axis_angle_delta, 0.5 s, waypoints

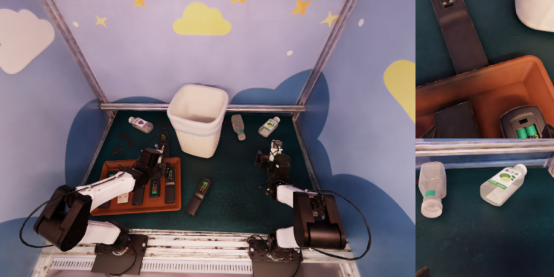R 387 -322 122, 93 -6 -37, -7 -100 0, 93. L 335 199 83, 67 -8 -74, -17 -98 -5, 77. Camera -123 -55 895, 61 3 -79, 4 -100 -1

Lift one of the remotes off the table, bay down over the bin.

left position: -8.2 -17.2 1.3; rotation: 0.28 0.89 -0.35 37.6; gripper: 7.6
